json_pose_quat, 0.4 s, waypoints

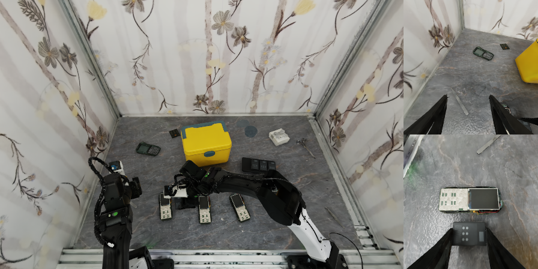R 247 192 30, -10 60 -80, 99 15 -1, 53. L 279 387 163, 78 20 -59, 25 -97 0, 70. Camera -100 94 904, 63 0 -78, -2 -100 -2
{"right": {"position": [0.247, 0.192, 0.030], "rotation": [0.246, -0.620, -0.717, -0.204], "gripper": 0.053}, "left": {"position": [0.279, 0.387, 0.163], "rotation": [0.057, -0.883, -0.114, -0.452], "gripper": 0.070}}

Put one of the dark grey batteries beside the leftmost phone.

{"right": {"position": [0.248, 0.190, 0.015], "rotation": [0.243, -0.622, -0.716, -0.204], "gripper": 0.050}, "left": {"rotation": [0.056, -0.883, -0.114, -0.451]}}
